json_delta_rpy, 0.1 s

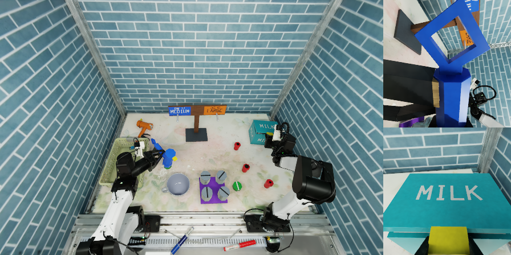R 440 -416 130, 93 -9 -36, -10 -99 0, 36. L 273 201 209, 70 -70 -17, -2 -26 97, 23. Camera -128 61 883, 64 -1 -77, 0 -100 1

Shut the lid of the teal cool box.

{"right": {"position": {"x": -0.6, "y": 0.7, "z": -4.0}, "rotation": {"roll": -0.1, "pitch": -0.2, "yaw": 0.1}, "grip": 0.36}, "left": {"grip": 0.00}}
